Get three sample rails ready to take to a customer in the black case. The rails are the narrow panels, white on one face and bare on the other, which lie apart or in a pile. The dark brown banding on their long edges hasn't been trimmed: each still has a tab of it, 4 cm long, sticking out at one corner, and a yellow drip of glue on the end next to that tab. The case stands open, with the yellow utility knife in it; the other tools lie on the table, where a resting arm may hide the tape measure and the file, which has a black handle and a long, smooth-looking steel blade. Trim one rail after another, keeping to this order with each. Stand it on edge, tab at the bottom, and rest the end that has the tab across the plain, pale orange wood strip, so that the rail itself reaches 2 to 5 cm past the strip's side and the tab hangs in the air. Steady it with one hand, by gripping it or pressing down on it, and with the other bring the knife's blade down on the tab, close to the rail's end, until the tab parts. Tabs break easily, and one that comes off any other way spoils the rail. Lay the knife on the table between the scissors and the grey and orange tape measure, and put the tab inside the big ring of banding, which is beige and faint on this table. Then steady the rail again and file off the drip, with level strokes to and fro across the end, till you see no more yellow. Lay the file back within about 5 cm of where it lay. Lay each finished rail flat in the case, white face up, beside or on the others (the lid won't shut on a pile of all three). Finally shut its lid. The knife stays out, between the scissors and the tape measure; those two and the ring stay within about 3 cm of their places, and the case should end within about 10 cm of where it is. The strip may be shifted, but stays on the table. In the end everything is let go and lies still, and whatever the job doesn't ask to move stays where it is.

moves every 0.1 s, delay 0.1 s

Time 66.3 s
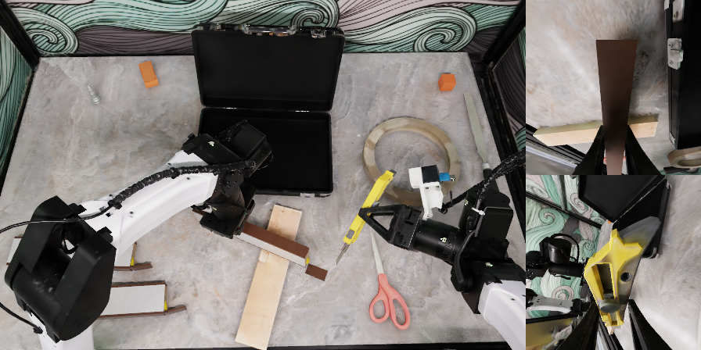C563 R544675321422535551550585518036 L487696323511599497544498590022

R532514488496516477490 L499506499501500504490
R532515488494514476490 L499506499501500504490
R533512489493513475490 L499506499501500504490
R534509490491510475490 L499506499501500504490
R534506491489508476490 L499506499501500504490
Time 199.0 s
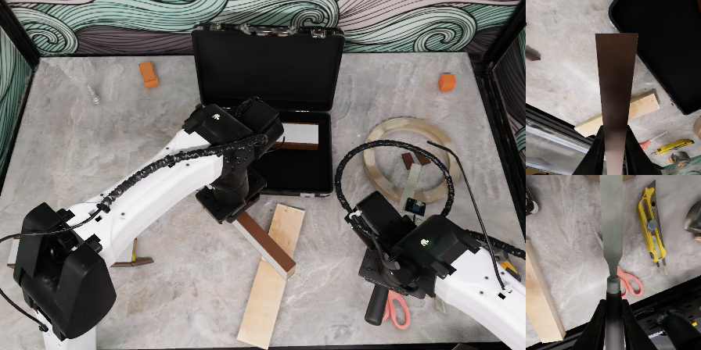C563 R554686298513598516592494460020 L488680323503600498577499564022

R525501532502487502490 L496484502506530503490
R523502534503487502490 L497484503506530502490
R523502536503487502490 L498483504507531502490
R523503537503488502490 L498484504507531502490
R523501540504488503490 L500483506507531503490
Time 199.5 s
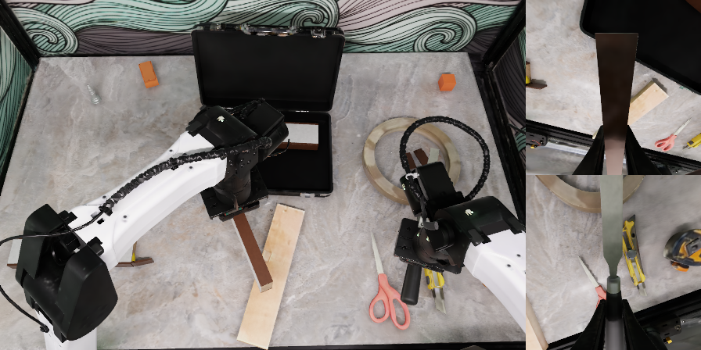C563 R569687307513598514594493467020 L488679324500600501594500534022

R523498543505488503490 L501483507507530503490
R523495547507488503490 L502483509507530504490
R524495548508488503490 L501484509507529506490
R525496547507489503490 L501484509507529508490
R527496547507489503490 L501484509507528510490
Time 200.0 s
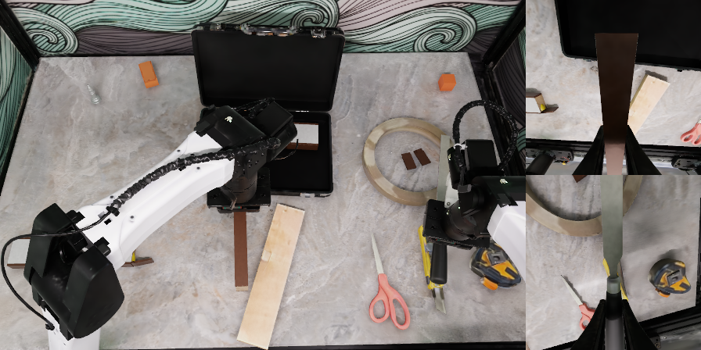C563 R583689317510599513596494474020 L490679326497600507600504497022

R527496547507490503490 L501483509507528511490
R528496547508490502490 L500483510508528512490
R528496547508490502490 L499483511508527513490
R529497546507490502490 L499483512508527513490
R530497546507491502490 L500482514509526513490
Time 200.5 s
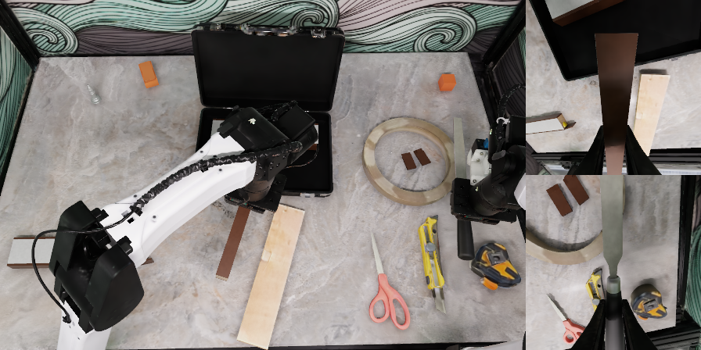C563 R595690327508599513598495480020 L493679329489598514594515468022

R530498546507491502490 L500482515510526513490
R530498545507491502490 L500481517511527513490
R530498544507491502490 L501481518512527513490
R530499542506491502490 L504480522513527512490
R530499541505492502490 L506480524514526511490
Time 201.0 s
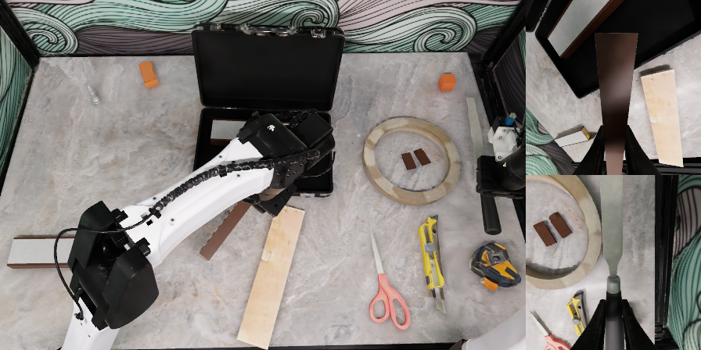C563 R610691339506599516599496487020 L495680332481595525576530442022

R527503538505492502490 L507480526515526510490
R525506536505493502490 L508479528515526510490
R517517528504494503490 L507480528516526510490
R511525524504495503490 L507481529516527510490
R504532519504496503490 L507481529517527509490
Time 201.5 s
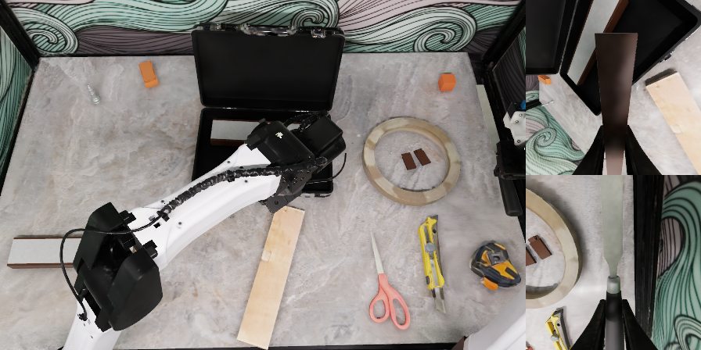C563 R621695348504599515600497493020 L499681339481589541548545425022

R501535519506497502490 L509475531518526507490
R499534517506498501490 L511467535520526505490
R499534516506498501490 L512459538522526502490
R500523517506499501490 L513455539524526501490
R500513517507499501490 L512452540524525500490
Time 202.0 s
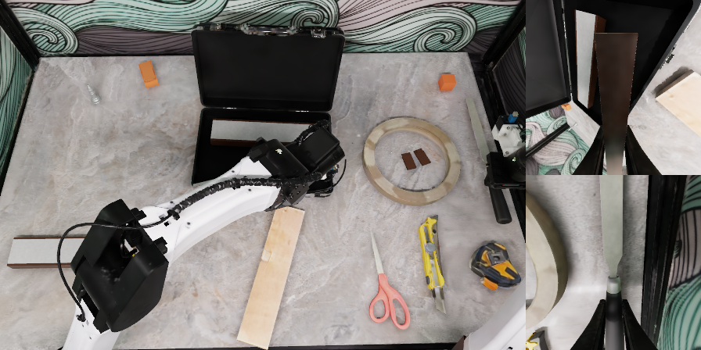C563 R621706349504599515600497495020 L502687345487584553517554418022

R499508514505499502490 L511456540524522499490
R498507512504499502490 L510460537523518498490
R498506512504499502490 L508459529520513496490
R498507512504499502490 L508460523517508494490
R498505510504499502490 L508459520516504492490
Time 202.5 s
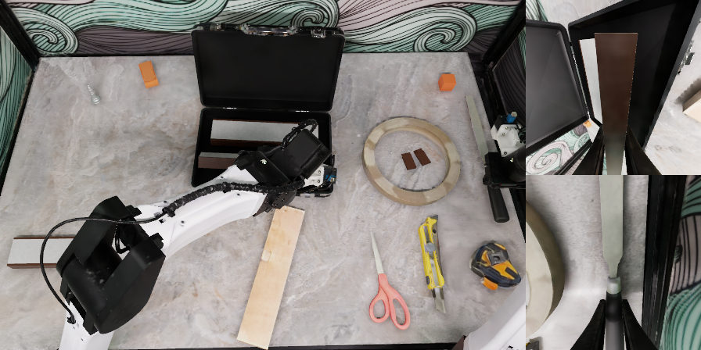C563 R622708351504598518600497495020 L504690353498577564492564423022

R499503507 L506460517515502492490
R499501504 L504463515513500492490
R499500503 L503464514513500492490
R500499502 L503464515512499492490
L502466514512499492490
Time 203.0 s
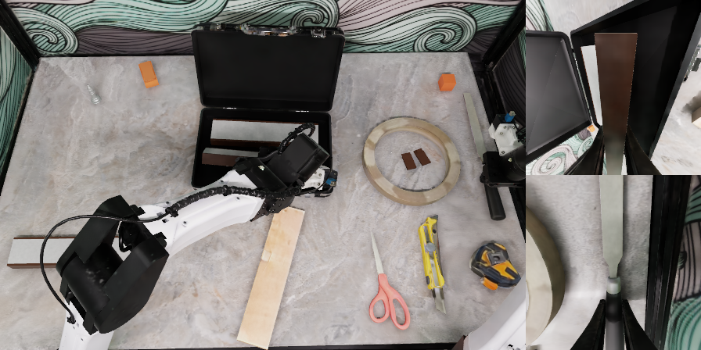C563 R621709352502598520600498496020 L505693354501575566490566426022

L503464515512499492490
L502464514511499493490
L502462514511498493490
L502462514511498493490
L501462513510498493490
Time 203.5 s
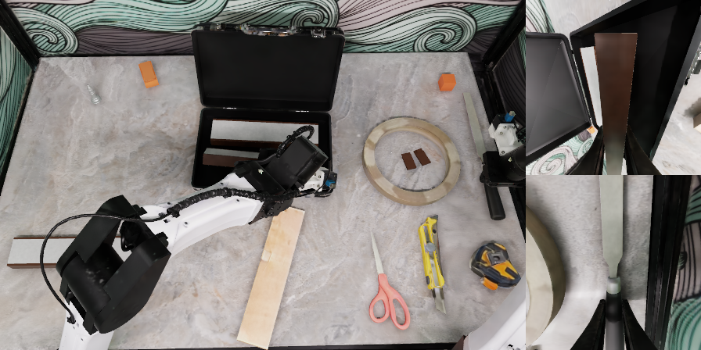C563 R621709352502598520600499496020 L505693354502574567490567427022

L501462513510498493490
L500464511509498494490
L500468509508498495490
L500478506506499497490
L501492503
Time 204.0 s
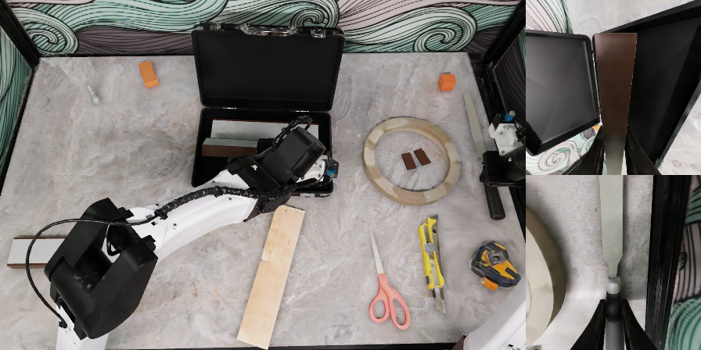C563 R621709353502598520600499496020 L506685357505568573495573432022

hold
L500504499
L500505499
L500505499
L500505499
L500504499
L500504499
L500504499
L500504499
L500504499
L500504499
L500504499
L500504499
L500504499
L500504499
L500504499
R500500499499500500522 L500504499
R500500499499500500522 L500504499
R500500499499500500519 L500515502
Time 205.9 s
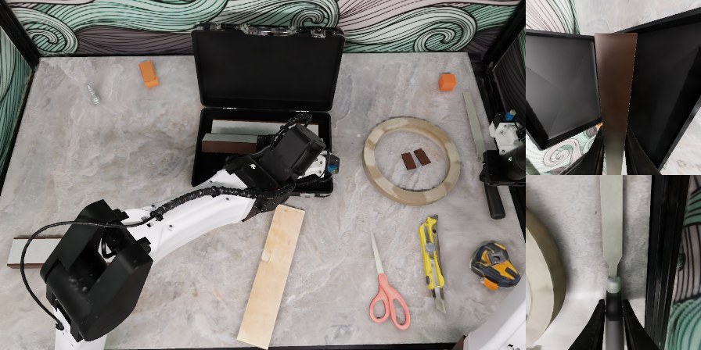C563 R622708353502598521600498496031 L506683358505567574496574433022

R498503496 L501525504
R498504495 L501526505
R498504495 L501523507
R499504495 L502514508502500497490
R499504496 L504508510503500496490
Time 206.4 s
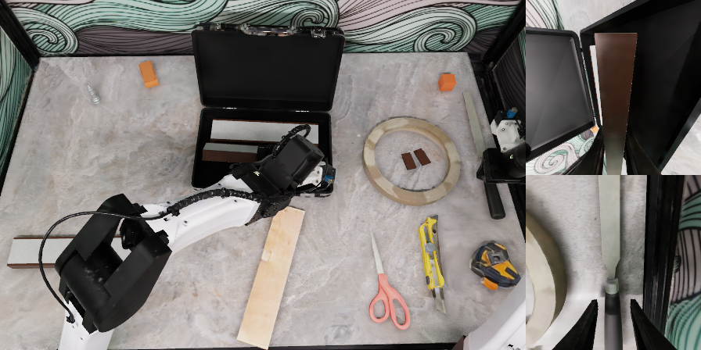C563 R622707354503598522600498496041 L505693357503569572493572431022

R499504496 L504507509503500496490
R499503497 L504504507502500497490
R499503497 L503504505
R499503497 L503504505
R499503498 L503505505501501497490
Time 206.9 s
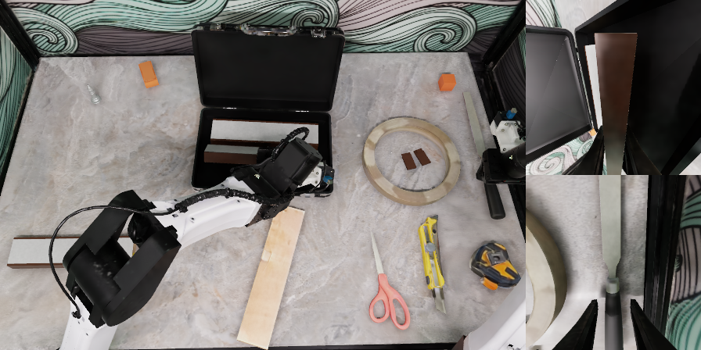C563 R622708353502598521600498496041 L506697359503568573494573432022

R500502499 L502507505
L502507505
L502504505
L503501504
L502500503
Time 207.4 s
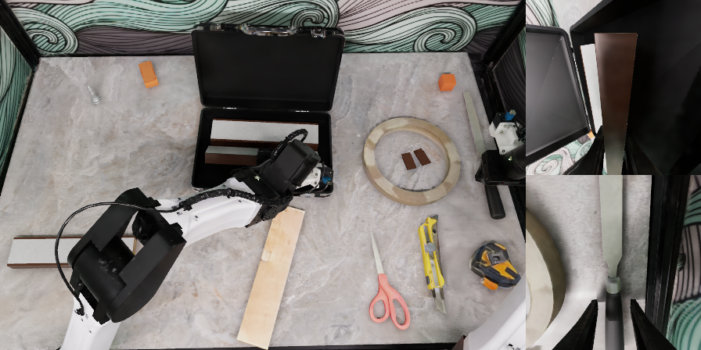C563 R622708353502598520600499496041 L506699360504568573495573432022

L502500502
L502500502
L502499502
L501499502
hold
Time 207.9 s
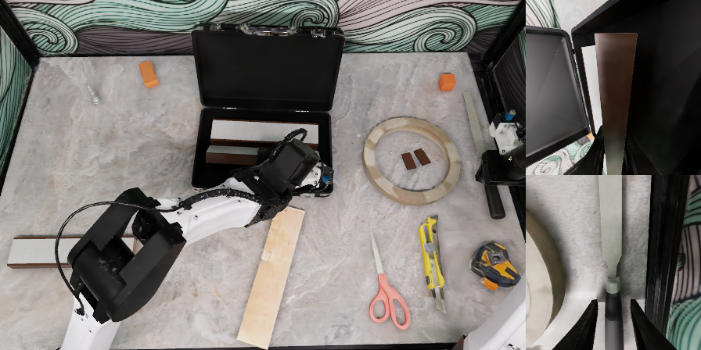C563 R622708353502598520600498496041 L506699360505568573495574432022

hold
hold
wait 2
L500500500500500501516
L500500499500500501516
L500500499500499500530
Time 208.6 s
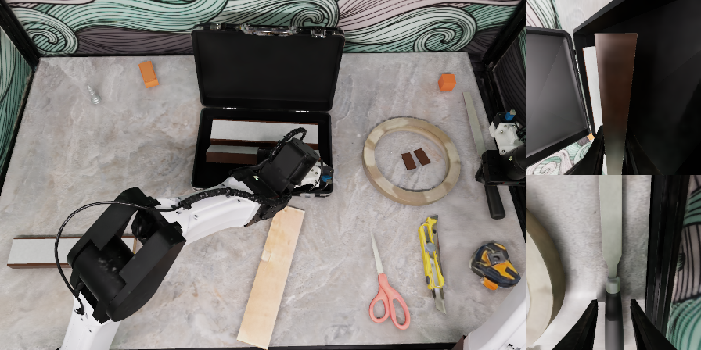C563 R622708353502598520600498496041 L506699361506567574495574433029

L500501499500499500517
L499501499500499501509
hold
hold
hold
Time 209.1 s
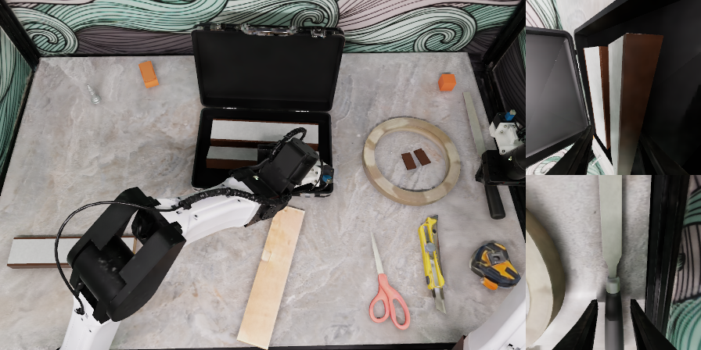C563 R622708353502598520600498496041 L506699361506567574496574433053

R499485499 L499499494
R498470499 L499496489
R498455500 L497494485
R501456503503500499500 L498494485
R494452502504498499537 L497481480
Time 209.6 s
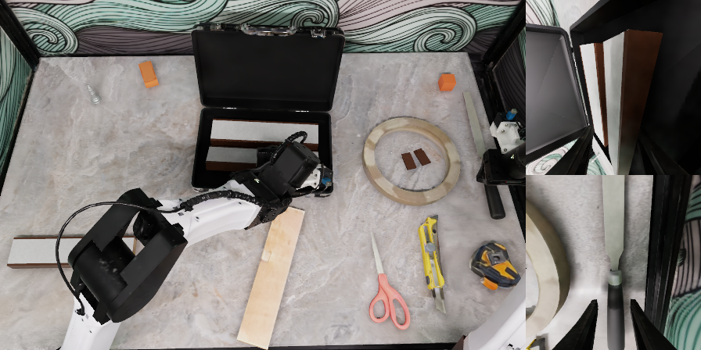C563 R621705352501598518600500496041 L505700359504567574495574433053

R485452497504496500537 L497467476
R476459495504495501519 L495455471
R469465496506493501500 L495448472
R467474497506492502500 L492452474499500498500
R461483493505491503500 L486459476497496496500
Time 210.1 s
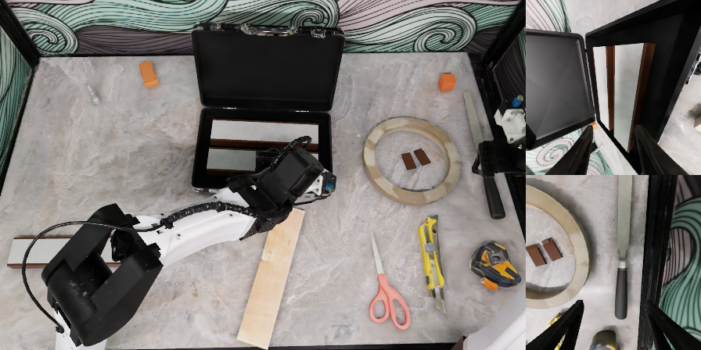C563 R616693350501598520600499500077 L505688352505566575496575434053

R458486493505490504500 L481466477495493495500
R453486492506489504500 L478474483494488491500
R452482495508489504500 L478478489493485488500
R453482496509489504500 L477481496493482485500
R453482497510489504500 L477481499493481482500
